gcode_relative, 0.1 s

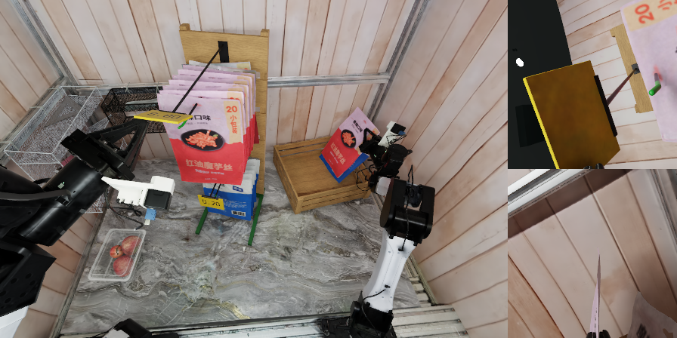R 599 -494 239, 99 5 14, 11 -89 -45, 3. L 221 147 616, 77 -60 22, 41 19 -89, 2. Camera -94 -9 858, 66 -4 -75, -8 -100 -1

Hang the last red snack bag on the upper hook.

T1 G91 G1 X1.0 Y1.2 Z22.3 A0.0 B0.0 C0.0 S0.0
T2 G91 G1 X0.0 Y0.0 Z0.0 A0.0 B0.0 C0.0 S2.0
